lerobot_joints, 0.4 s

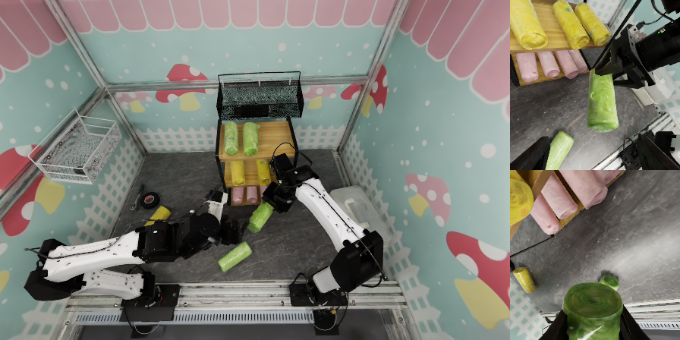R joints 25 83 81 -69 -15 61, 261 -135 204, 16 36 -92, -52 -76 -39, 40. L joints -78 71 70 -36 -29 -49, 159 -19 286, 63 -56 -54, -39 -83 40, 81. Camera -143 -94 893, 64 1 -77, 0 -100 -2
{"right_j1.pos": 24.8, "right_j2.pos": 83.4, "right_j3.pos": 80.6, "right_j4.pos": -68.9, "right_j5.pos": -14.7, "right_j6.pos": 61.0, "right_grip.pos": 43, "left_j1.pos": -78.0, "left_j2.pos": 70.7, "left_j3.pos": 69.6, "left_j4.pos": -36.5, "left_j5.pos": -28.6, "left_j6.pos": -48.8, "left_grip.pos": 87}

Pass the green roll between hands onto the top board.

{"right_j1.pos": 27.3, "right_j2.pos": 83.1, "right_j3.pos": 85.1, "right_j4.pos": -68.5, "right_j5.pos": -16.1, "right_j6.pos": 70.7, "right_grip.pos": 0, "left_j1.pos": -78.3, "left_j2.pos": 66.3, "left_j3.pos": 66.8, "left_j4.pos": -37.6, "left_j5.pos": -25.0, "left_j6.pos": -49.4, "left_grip.pos": 88}
